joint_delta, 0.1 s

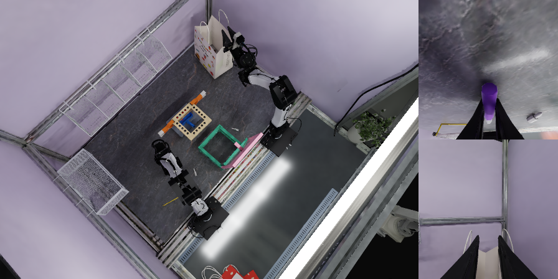R joints -10 100 61 66 3 -2, 499 -407 381, 86 -22 46, -25 -97 0, 30. L joints -13 108 67 -57 -1 6, 279 241 14, -15 5 -99, -34 -94 0, 16. Camera -11 290 1498, 18 -20 -96, -74 -67 0

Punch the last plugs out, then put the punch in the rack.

R500500500500500500501 L508455540424514515484
